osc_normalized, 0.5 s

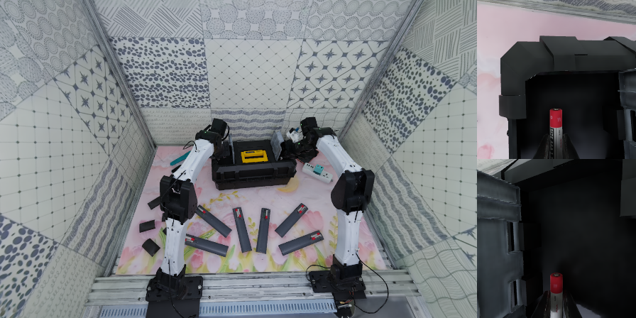R 508 -164 178, 30 53 -79, 5 -84 -54, 9. L 522 137 177, 49 -11 -87, 3 -99 14, 9. Camera -112 91 877, 65 -4 -76, -4 -100 2

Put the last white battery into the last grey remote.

[-0.285, -0.161, 0.209, -0.097, 0.086, -0.058, 0.91, -0.321, 0.108, 0.221, 0.018, 0.105, 0.172, 0.88]
